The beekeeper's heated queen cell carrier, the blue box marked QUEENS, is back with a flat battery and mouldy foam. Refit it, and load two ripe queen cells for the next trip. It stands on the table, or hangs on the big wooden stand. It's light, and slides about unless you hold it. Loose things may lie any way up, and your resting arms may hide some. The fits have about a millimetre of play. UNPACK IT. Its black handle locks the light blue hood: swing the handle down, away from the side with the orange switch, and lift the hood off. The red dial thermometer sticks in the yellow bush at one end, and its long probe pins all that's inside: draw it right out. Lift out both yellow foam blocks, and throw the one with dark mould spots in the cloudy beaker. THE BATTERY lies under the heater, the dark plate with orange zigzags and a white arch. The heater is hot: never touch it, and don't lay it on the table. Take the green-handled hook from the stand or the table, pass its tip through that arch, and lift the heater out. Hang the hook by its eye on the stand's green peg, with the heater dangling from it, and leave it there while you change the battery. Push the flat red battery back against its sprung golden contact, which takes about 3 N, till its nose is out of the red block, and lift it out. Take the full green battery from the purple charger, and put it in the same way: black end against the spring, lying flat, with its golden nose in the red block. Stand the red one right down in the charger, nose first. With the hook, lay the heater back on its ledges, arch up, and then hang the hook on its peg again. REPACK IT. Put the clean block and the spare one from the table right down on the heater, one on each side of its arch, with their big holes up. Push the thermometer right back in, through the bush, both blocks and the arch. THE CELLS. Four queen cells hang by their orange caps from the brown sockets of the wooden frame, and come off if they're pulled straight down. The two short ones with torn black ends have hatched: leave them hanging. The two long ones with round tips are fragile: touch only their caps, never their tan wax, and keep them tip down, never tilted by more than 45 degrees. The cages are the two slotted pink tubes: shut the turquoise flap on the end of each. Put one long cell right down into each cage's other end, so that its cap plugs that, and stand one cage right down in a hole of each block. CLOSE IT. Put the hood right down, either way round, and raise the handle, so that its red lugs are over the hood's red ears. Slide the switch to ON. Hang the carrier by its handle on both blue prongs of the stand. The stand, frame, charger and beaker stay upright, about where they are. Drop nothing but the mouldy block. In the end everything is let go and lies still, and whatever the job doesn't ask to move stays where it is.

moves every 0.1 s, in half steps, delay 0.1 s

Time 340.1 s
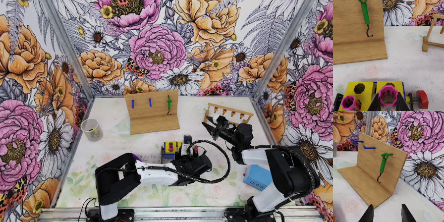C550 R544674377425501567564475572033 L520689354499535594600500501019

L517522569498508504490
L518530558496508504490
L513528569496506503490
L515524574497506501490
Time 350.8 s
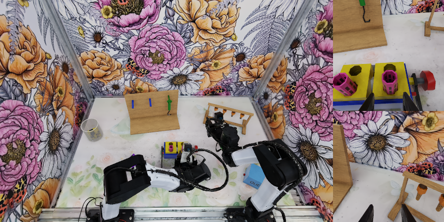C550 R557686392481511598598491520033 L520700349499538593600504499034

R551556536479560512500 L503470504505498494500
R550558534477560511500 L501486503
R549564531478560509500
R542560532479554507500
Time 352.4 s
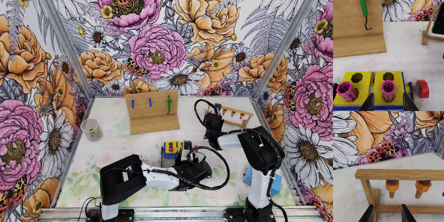C550 R568695407530525592595500468033 L520695349499535594600501500034

R513522506496506500500
R513522506496506500500
R513522506496506500500
R512518504496504500500
R508510502
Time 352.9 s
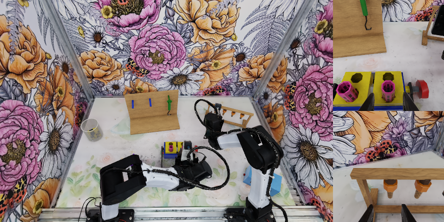C550 R569697408532526591594500467033 L520695349500535594600501500034

R502504501
R500500500
hold
hold
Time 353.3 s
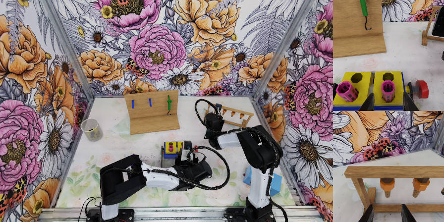C550 R570698408533527591594500466033 L520695349500535594600501500034

R503498513 L475500483499498502500
R506498525 L450498466500494504500
R506498529498498499500 L437496460499494506500
R506500528 L424482451500494504500
R505500522 L418470449502494501500
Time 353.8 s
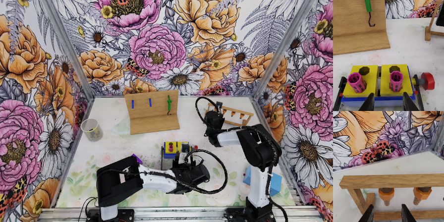C550 R571697412534526590593500464033 L516696345499536593600503500034

R504502524498496499500 L414468444502494501500
R500504518 L420468445503496499500
R496506509499494497500 L428468447503498499500
R492504503497494496500 L443480465
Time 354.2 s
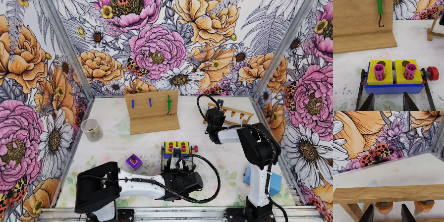C550 R573696415535526590593501463033 L508691337501536593600500499034

R493502501497494496500 L458490481503496504500
R494502508497494496500 L468502493504494506500
R496504513497494496500 L471506495504496506500
R499502520499494497500 L473504496504496506500
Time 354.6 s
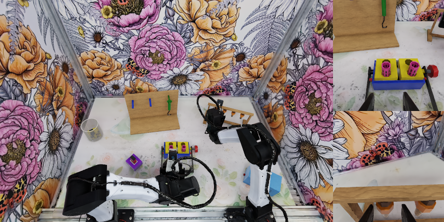C550 R573697415535526590593501464033 L505688334501536593600499499034

R503502521 L475504497502496505500
R502500514 L483498498
R498498508 L489494499
R496500504 L494496499
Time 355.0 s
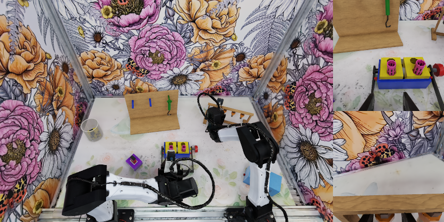C550 R574697418534526590593500464033 L502689334499536593600501500034

R496498504
R496498503498498499492
R496498503498498499492
R497500501500498500484
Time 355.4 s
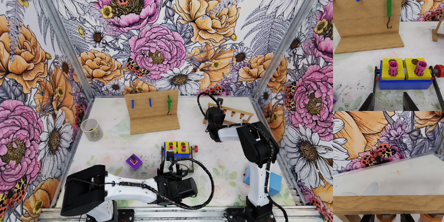C550 R573697418534527590594500465028 L501689334499535594600501501034

R497498501500498500484
R500498500500500500486
R500498500502500501487
R500498500502500501492
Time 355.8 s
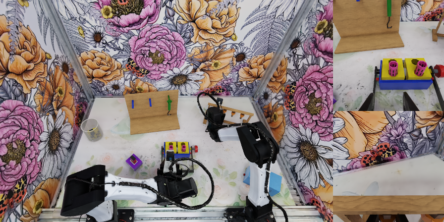C550 R573697418533527590594499466020 L501689334499535594600501501034

R500498500502500501492
R496502498502500501492
R493506496504498502490
R494514495
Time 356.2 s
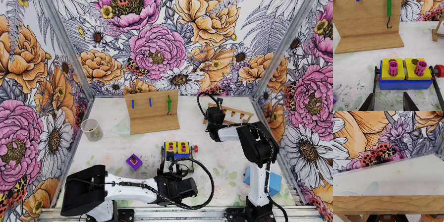C550 R573697418533527590594499466020 L501689334499535594600501501034

R495522493
R495532491
R495542491498500499490
R498540490
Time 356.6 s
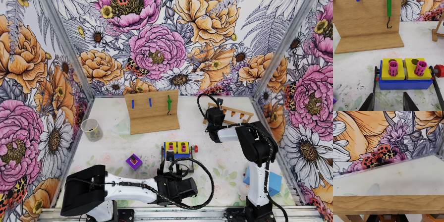C550 R573697418533524591594502466020 L501689334499535594600501501034

R499538488492500498490
R495522473
R489510459498502499490
R477506446500498500490
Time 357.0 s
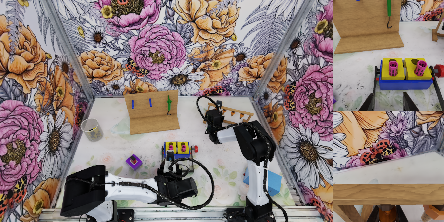C550 R573702417533527591594500466020 L501689334499535594600501501034

R464488447504492502490
R454464439509482504490
R450446435511474505490
R447442427511466505490
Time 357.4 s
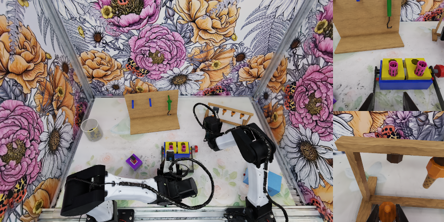C550 R568707408528531591596496472020 L501689334499535594600501501034

R443444425509460504490
R450452435507464504490
R448456434505462503490
R443460430504460502490
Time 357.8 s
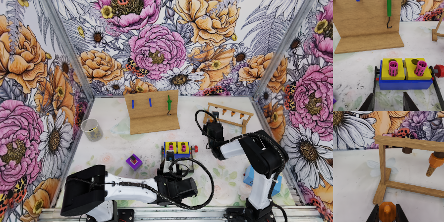C550 R561701397511530595599498489020 L501689334499535594600501501034

R449466432504462502490
R448466430502460501490
R448470425502460501490
R453474428500462500490
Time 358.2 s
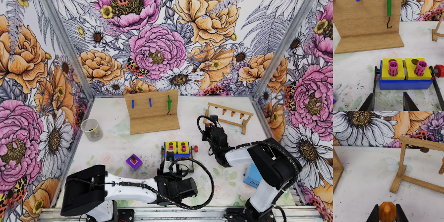C550 R554697387493530595600499507020 L501689334499535594600501501034

R451478422498460499490
R450482420496460498490
R455488424496464496490
R454490422496462496490
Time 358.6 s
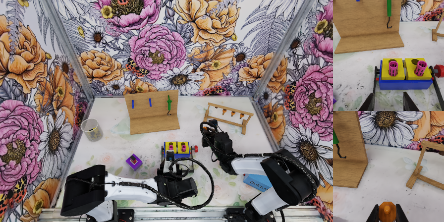C550 R547692377475529592597500526020 L501689334499535594600501501034

R454492417495460497490
R461496421493462496490
R457492419495460497490
R455492415495460497490
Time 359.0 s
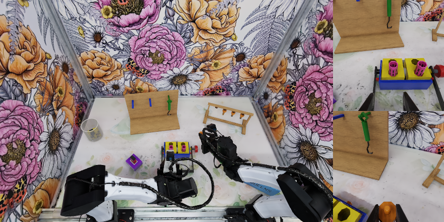C550 R541688367459529586590500543020 L501689334499535594600501501034

R459500420494464495490
R462490428498466499490
R469484440502472501490
R473482446504474502490
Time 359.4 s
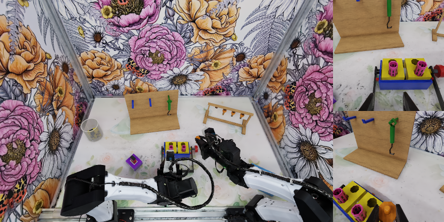C550 R535684357445528578582500558020 L501689334499535594600501501034

R475480452505478503490
R480486459504482502490
R486504464500486500490
R491516469496488498490
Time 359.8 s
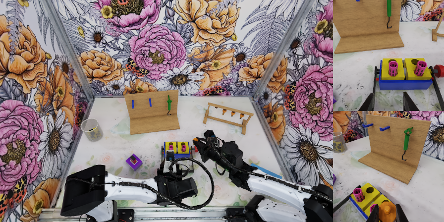C550 R531679352437524573576500565020 L501689334499535594600501501034

R494524472497490496490
R494524472497492496490
R494522475497492496490
R494520475498492499490
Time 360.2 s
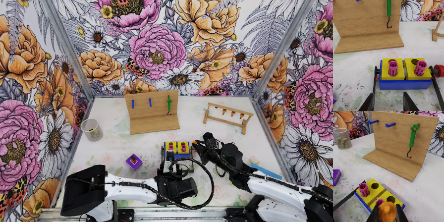C550 R530682349434527570573500568020 L501689334499535594600501501034

R495518478498494499490
R496514480
R496506485
R499502488
